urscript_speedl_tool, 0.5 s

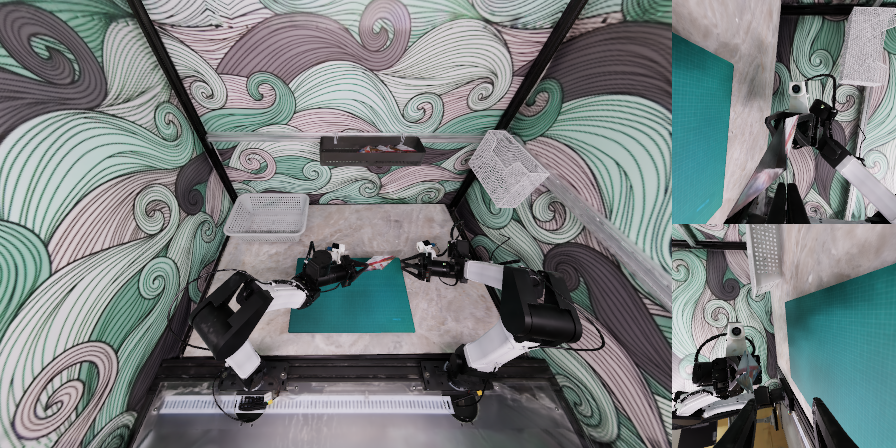R 251 680 381, -93 26 27, 24 97 -7, 40. L 101 642 352, 92 21 34, 18 -98 10, 1. Camera 800, 0 76 65, 100 0 0

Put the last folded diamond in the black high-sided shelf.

speedl(in_tool([-0.029, -0.007, 0.001, 0.19, 0.23, 0.13]), a=5) # right
rq_move(143) # right
speedl(in_tool([0.000, 0.000, 0.000, 0.00, 0.00, 0.00]), a=5) # left
rq_move(255) # left
